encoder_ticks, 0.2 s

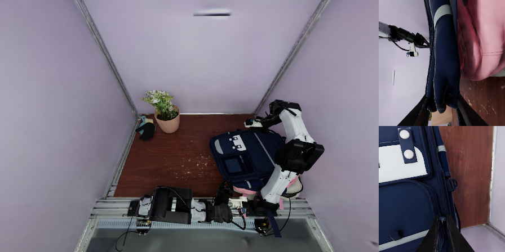R joints -14 116 119 -87 -23 -105, 407 -347 198, 19 37 -91, 98 -3 19, 12. L joints -94 120 51 62 -64 83, 118 -147 124, 86 -50 -6, -6 2 -100, 36. Camera -51 61 790, 64 1 -77, 0 -100 -1
1884,3372,3401,1059,1782,858,12,973,3419,2634,2750,1321,2987,36

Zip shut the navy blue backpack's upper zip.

1902,3340,3346,1038,1819,752,0,973,3414,2641,2696,1332,2985,0
